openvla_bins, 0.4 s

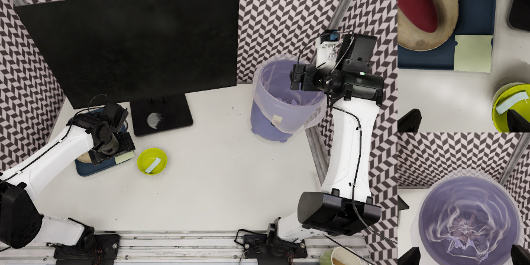R 317 -167 684, -1 -34 94, 100 0 1, 92. L -291 70 825, -14 32 94, 89 -37 26, 91. Camera 861, 1 -55 -84

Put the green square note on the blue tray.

done
